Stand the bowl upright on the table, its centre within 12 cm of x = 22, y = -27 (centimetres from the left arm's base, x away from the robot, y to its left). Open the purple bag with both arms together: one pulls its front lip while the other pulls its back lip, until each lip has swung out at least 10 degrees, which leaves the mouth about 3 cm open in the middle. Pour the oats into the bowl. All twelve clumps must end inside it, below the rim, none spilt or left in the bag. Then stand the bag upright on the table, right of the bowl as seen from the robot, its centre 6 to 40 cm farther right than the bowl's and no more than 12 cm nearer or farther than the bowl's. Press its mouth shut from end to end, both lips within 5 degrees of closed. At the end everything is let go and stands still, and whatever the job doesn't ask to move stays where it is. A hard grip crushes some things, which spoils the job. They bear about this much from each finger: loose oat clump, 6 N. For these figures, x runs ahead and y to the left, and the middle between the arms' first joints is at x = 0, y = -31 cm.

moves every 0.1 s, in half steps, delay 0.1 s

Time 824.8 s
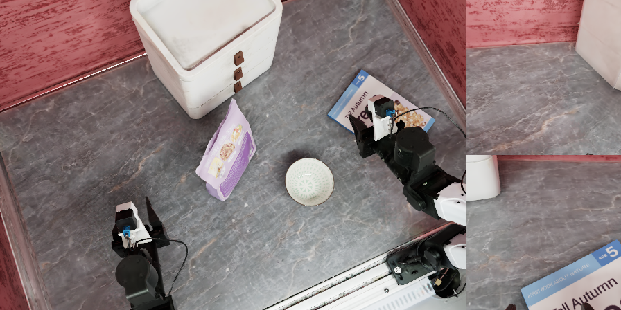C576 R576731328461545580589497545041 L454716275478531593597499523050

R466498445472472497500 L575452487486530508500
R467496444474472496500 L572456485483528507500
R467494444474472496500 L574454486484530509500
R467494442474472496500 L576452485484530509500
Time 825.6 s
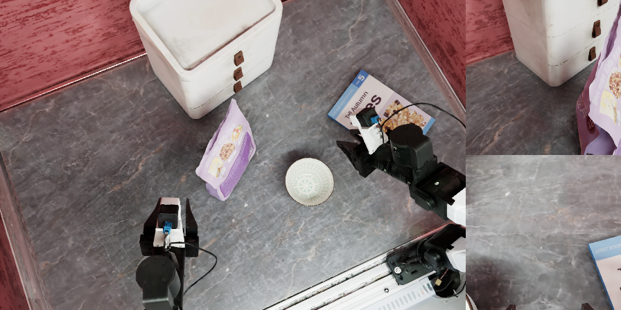C576 R568731313447565554576509565041 L476698274503538593599508493050

R468488435474468496500 L553468521488536512500
R467488427470466496500 L548480536486542513500
R467486434474468496500 L537488552488544512500
R475490447480474498500 L526488552492540512500
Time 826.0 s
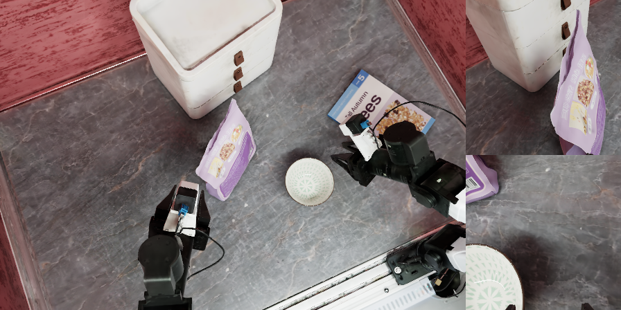C576 R563729304441572537566516573041 L484693280516544588596511476050

R486500458483480496500 L518492542498534510500
R488498468486484497500 L512490534499528507500
R486492478491486499500 L511486526501524506500
R487488486496490502500 L509482522502520504500
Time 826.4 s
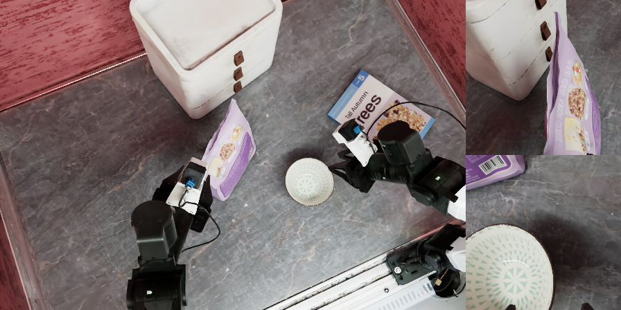C576 R562730298441576525561522576041 L486695287527550583591514462050

R490486491499492503500 L508482518503518503500
R491486493501494502500 L507486517502514504500
R491486495501494502500 L506488515501514502500
R491486495501494502500 L504486515501514502500
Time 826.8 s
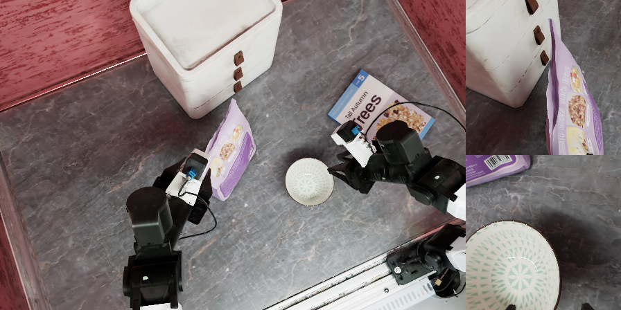C576 R561730297441577523560523577041 L486695291532550580588515456050

R493486499 L503486516501512502500
R495492498 L503486512501510502500
R497498497 L505488507503508501500
R499500498 L504488500503506501500
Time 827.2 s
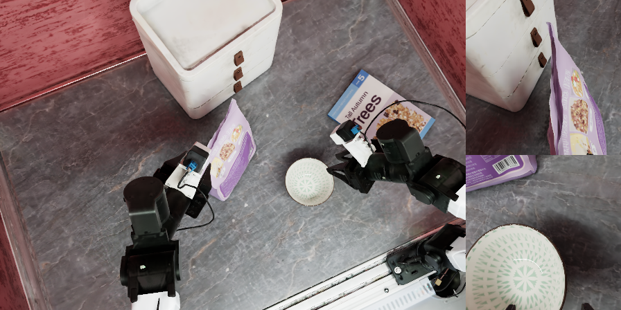C576 R560728297439576522558523578041 L487695293534551579587515452050

L504486500502506499500
L503486501
L503486501
L500488500
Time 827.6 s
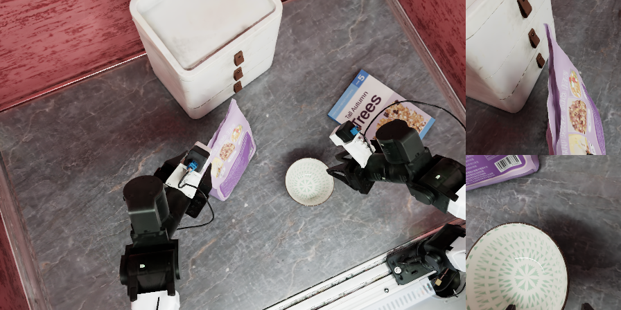C576 R560728297439577522557523579041 L487695293535551578586515451050

L502494499
hold
hold
hold
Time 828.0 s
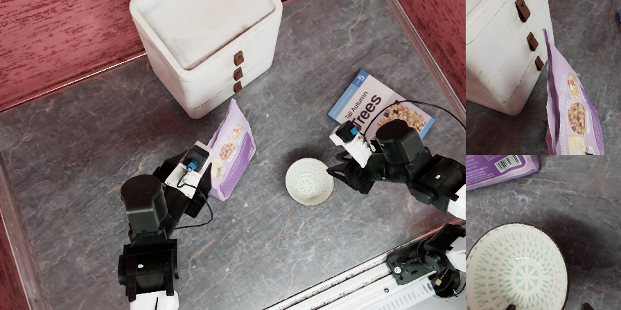C576 R560728297439576522557523579041 L487693293537551578585515450050

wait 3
R496524511 L509508516497500493500
R491546519 L519514529492498486500
R490544517 L518514527494498487500
R488550514 L521518528494498485500
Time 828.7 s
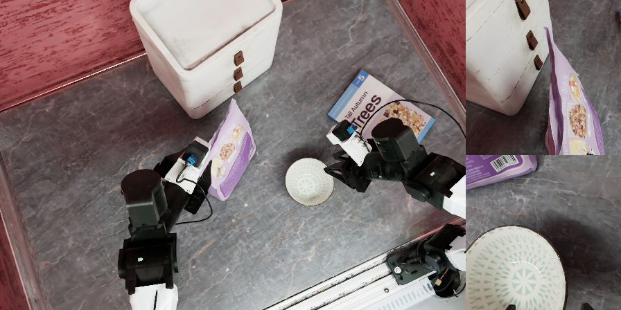C576 R559732298440577521557524578041 L487695295537552577586512450050

R486544513504500505500 L526516526498500486500
R484544513504500505500 L529518531498500486500
R487542510 L526518530498500486500
R489532511 L524512525499500487500
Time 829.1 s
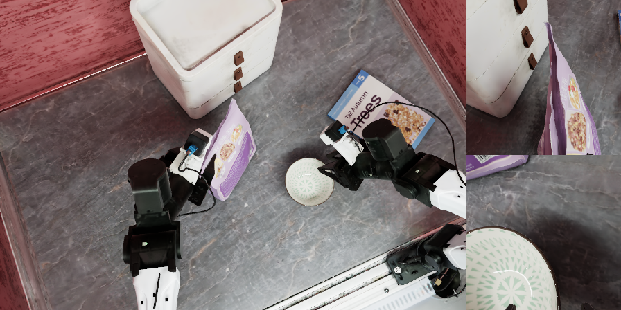C576 R558739300440578520557524578041 L489700299540553575587505450050

R492520508 L518500516502500490500
R493520505 L516498513504500494500
R496522500 L515500511505500496500
R495528498 L515510509
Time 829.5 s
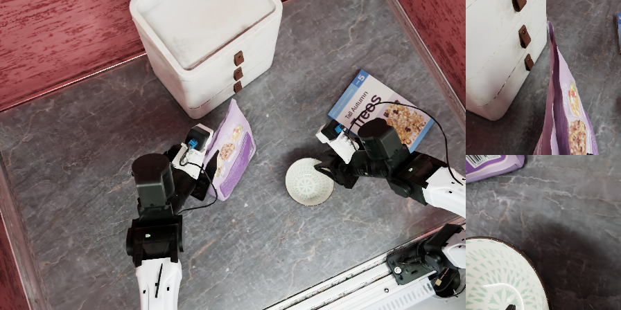C576 R556741302439576522557523579041 L490701301541552575587501451050

R497530497 L514518507
R497528497 L513524505
R498524496 L512528502
R500518496 L511526500
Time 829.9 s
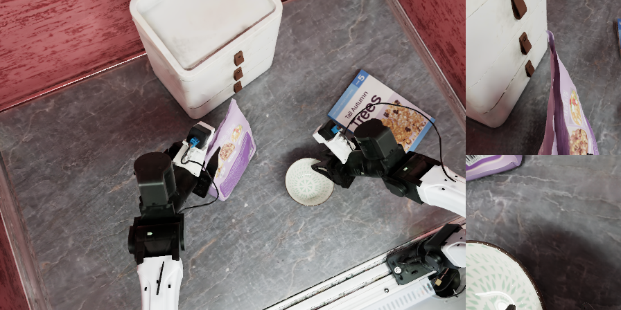C576 R555744302439576521556523579041 L491701303542550576587502451050

R502514495 L510522498
R504514494 L510518498
R504514494 L510518498
R506514493 L509520496
